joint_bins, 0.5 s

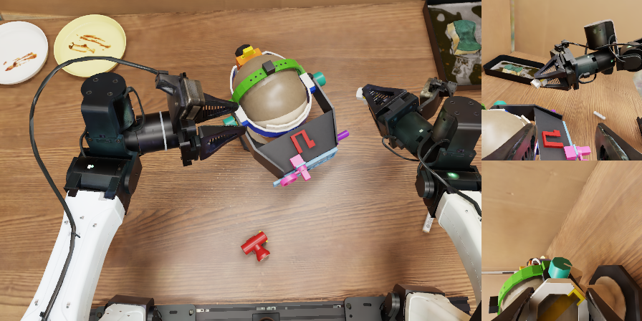R joints -7 74 39 10 -33 63, 391 -205 203, 83 45 -34, -17 -37 -91, 34. L joints -7 73 57 -4 70 10, 298 52 328, 19 -98 -11, -97 -21 15, 40. Camera 36 34 888, 33 1 -94, -3 -100 -3

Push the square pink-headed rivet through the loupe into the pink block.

153 129 131 151 108 167 0 128 128 128 129 127 127 108
